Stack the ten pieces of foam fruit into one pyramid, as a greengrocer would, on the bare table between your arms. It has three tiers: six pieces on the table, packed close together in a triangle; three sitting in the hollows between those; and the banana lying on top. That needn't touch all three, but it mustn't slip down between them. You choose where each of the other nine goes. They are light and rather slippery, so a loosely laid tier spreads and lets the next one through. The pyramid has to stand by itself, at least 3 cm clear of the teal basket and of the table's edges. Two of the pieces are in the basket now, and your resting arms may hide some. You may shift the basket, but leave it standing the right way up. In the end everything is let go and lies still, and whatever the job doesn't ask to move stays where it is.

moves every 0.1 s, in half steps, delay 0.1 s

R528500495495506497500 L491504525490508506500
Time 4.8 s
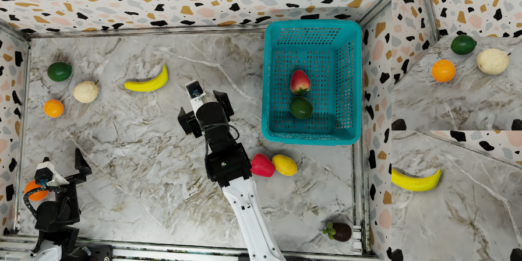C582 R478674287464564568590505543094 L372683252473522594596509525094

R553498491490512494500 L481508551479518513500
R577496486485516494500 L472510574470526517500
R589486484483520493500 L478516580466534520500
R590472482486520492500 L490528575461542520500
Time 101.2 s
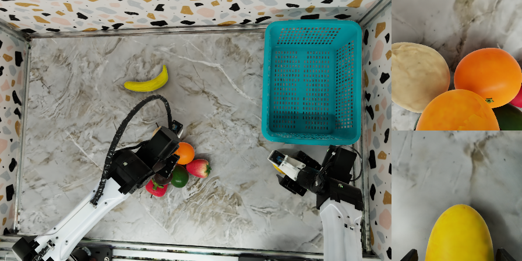C582 R541706239464590524556500583067 L452694250509599512585499447053

R499498502502500501486 L500500500500500500514
R500498500499500502486
R500498500499500502486
R500498500499500502486
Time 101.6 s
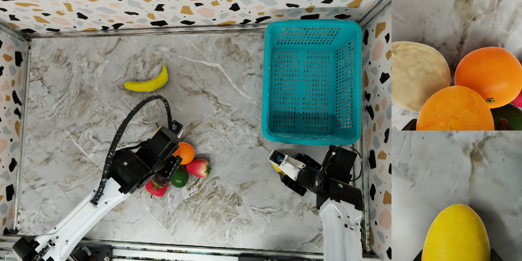C582 R541706239464590524556500583049 L452695249508599511585499447069

R500498500499500502486
R499498502502500501486
R501498503502500501493
R501498503502500501493
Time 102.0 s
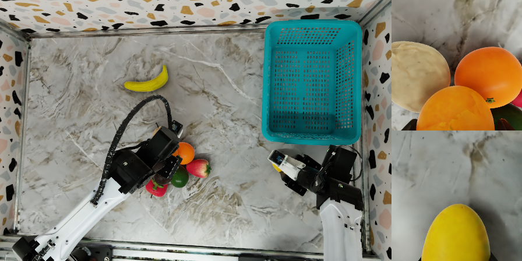C582 R541706239464590524556500583043 L452695249508599511585499447069

R499478502499500502493 L499478497
R497458501 L497458496
R483436502 L488440509
R467424498 L478428522
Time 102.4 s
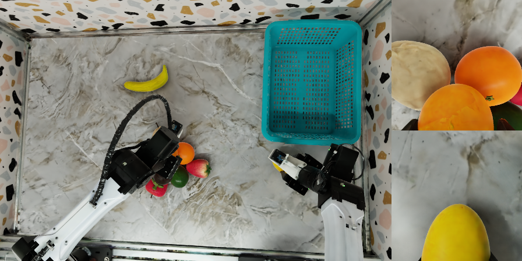C582 R541704240464590523556501583043 L452693250508599511585499447069

R441426495502494501490 L466442540499506493500
R425432495503488499490 L457464552497514489500
R417448492502484501490 L457490556494522485493
R417460492500482500490 L467502559496530482493
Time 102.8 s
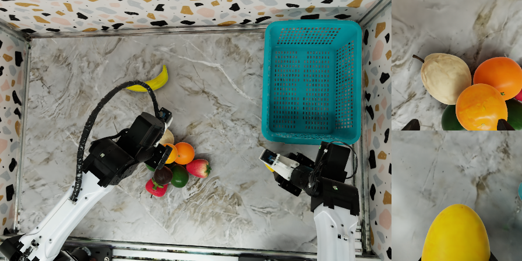C582 R532695240462590522551501586043 L446684259513598514585497447068

R418464495503480499490 L477508561501534478487
R418466500504480497490 L488506562506538473490
R418464500505480498490 L493502570509540471494
R421464502505482498490 L496498576515540469500
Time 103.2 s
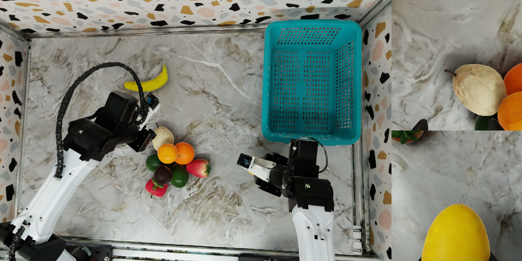C582 R517692239459590514539503592043 L438687269522597511578490438054

R421466502505482498490 L495496578518540469500
R421466502505482498490 L495498575519540470500
R420470503505482498490 L495496575522542469500
R421474502505484498490 L496494576525542468500
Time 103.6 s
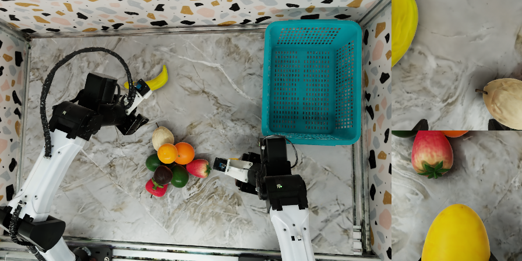C582 R503688239457590510527502596043 L433689282535593513566485426054

R423480503504486497490 L496496576527542469500
R423484503502486497490 L497498574528542470500
R422486504500488496490 L497502571531544469500
R422484504502488497490 L497508567533544470500
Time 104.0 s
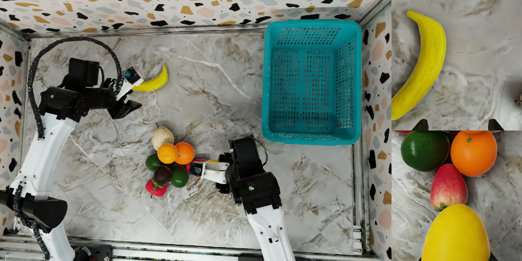C582 R489685238456589506516501599043 L428692295547587516552487415054

R451490505502494497490 L506500542524534477500
R458490506502496497490 L512508532524534477500
R460490505502496497490 L519510524523532479500
R457490508502496497490 L520512525526532478500
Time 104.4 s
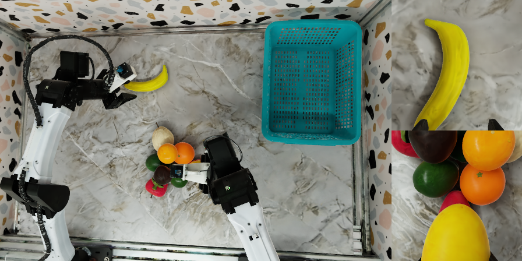C582 R479683238455589503509502600043 L424696302556581517539493408054

R466492504 L521506519520526481500
R475494504502498497490 L517494514516518484500
R480494507 L516482509511512485500
R477492508504498497490 L519476506510508487500
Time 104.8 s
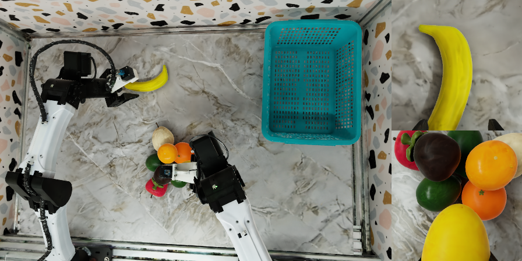C582 R473682238456590501506502600043 L425700304561578517530497405054

R478492506 L519478504507506488500
R481494505 L519480504506506490500
R483494506504498497490 L516482500503504490500
R480494507 L512486500501504494500
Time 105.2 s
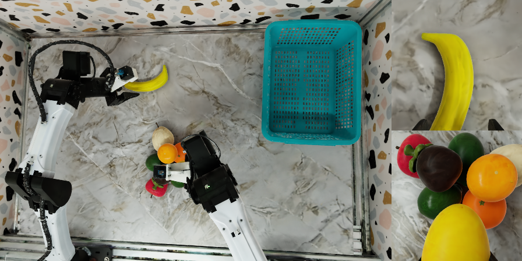C582 R469682238455590500505502600043 L426699305564575517528499404054

R482494508 L506488501
R488496505 L502492501
R494496506 L500506496
R499498506 L498514492
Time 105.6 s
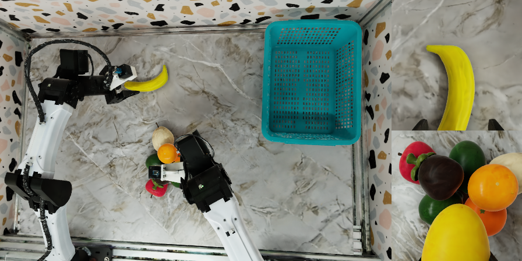C582 R467681238455590499503503600043 L427696306566573519526501404054

R500498509 L499514493
R500496509 L498512495
R500496509 L497510496
R499496506 L497506498
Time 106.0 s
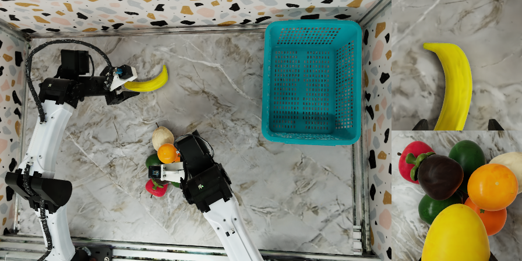C582 R467681238456590500504502600043 L427697305566573517526499404054

R498498503 L498504499
hold
hold
hold
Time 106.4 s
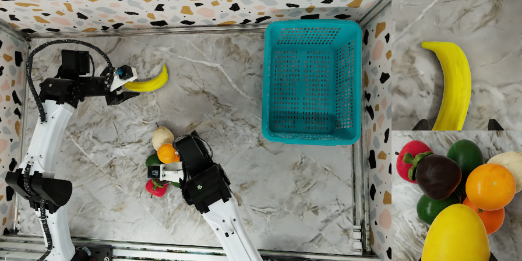C582 R467681239457590500504501600043 L427697305566573517526498404054

hold
hold
hold
hold
L498496503
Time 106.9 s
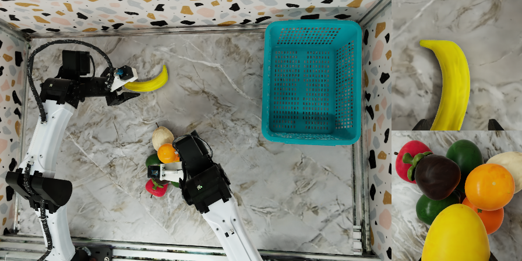C582 R467681239457590501504501600043 L427698305566574516526498404054

L498496503
L500496504
R505524498 L516516509
R508542498 L530530512
R512552495 L532536516
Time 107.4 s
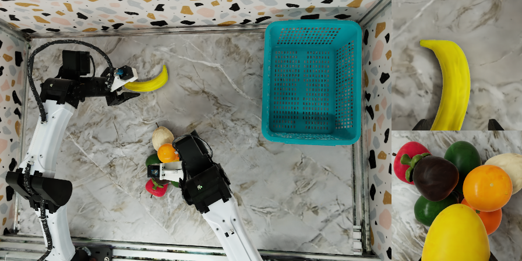C582 R466682239456590502504500600043 L427698305566574516526498404054

R510550494 L538538514
R504542500 L535528515
R502538501 L529516518
R502538501 L523510520505496498500
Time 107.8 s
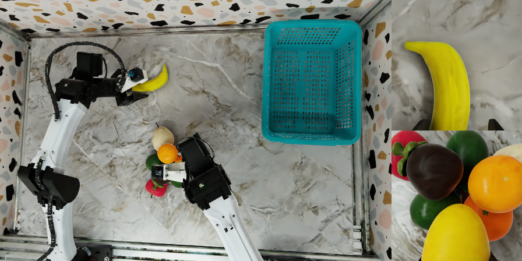C582 R467688239456590502504500600043 L432706305565574514525497403054

R503534499 L518506517505496498500
R502534497 L515506513
R503532495 L515512511
R504534493 L517518507
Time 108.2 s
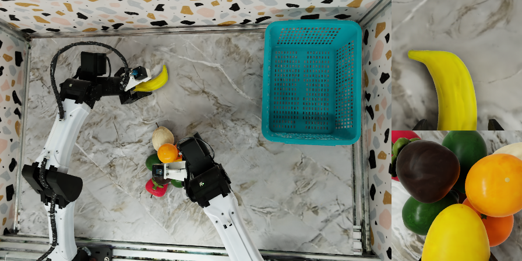C582 R466691240456590503504499600043 L434706307566573517525500403054

R506536494 L517522507
R504534493 L517518507
R506528494 L513506510
R505522491 L510496510
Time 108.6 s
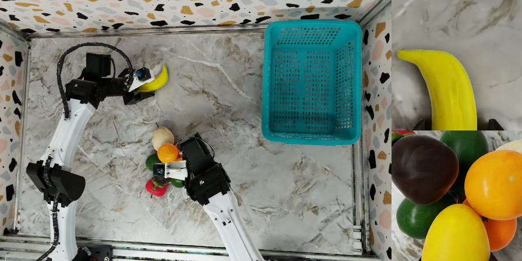C582 R466693240456590503504499600043 L436710307566574516525498403054

R508520491 L508498507
R508520491 L506498506
R507520488 L506498506
R506516490 L507500504
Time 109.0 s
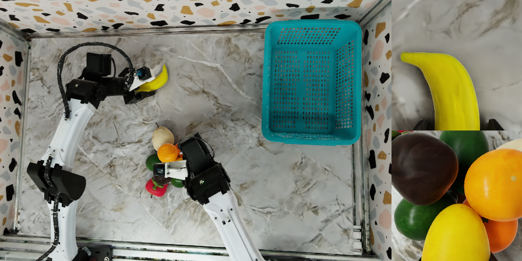C582 R466694240456590503504499600043 L436709308566574517526499403054

R504510493 L504500505
R501504498 L503498504
hold
hold
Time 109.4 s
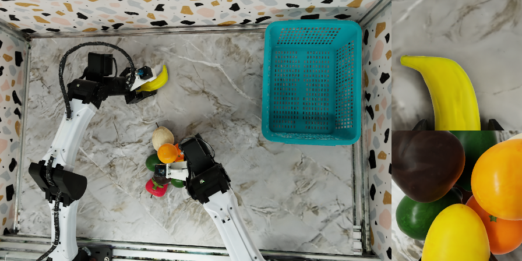C582 R467696239457590501504501600043 L437710308566574517526499404054

hold
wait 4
R500498500500500500519 L498500499500500500493
R500498500500500500519 L498500499500500500493
R500498500500500500513 L498500499500500500486
